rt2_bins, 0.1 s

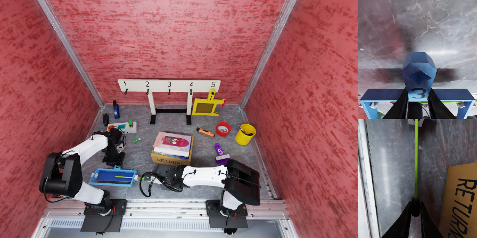R 127 17 54, 26 35 -90, 96 -4 26, 15. L 201 284 55, -17 1 -99, -5 -100 0, 34. Camera -125 -63 881, 63 0 -77, 1 -100 0

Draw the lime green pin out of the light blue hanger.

0 127 121 128 127 128 128 255 128 128 128 128 128 128 255
